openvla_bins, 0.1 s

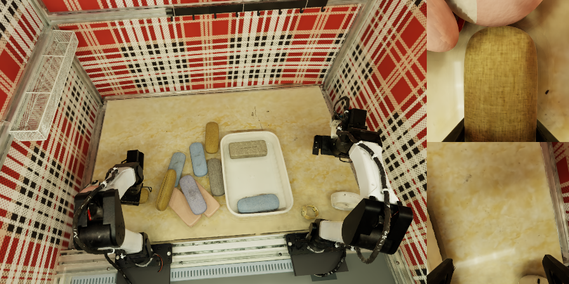R 424 26 913, 8 13 99, 99 12 -10, 92. L -331 215 985, -34 49 80, -2 -85 52, 60. Camera 977, -2 -51 -86

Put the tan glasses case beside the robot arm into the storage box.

128 128 128 128 128 128 255 133 127 126 128 128 128 53
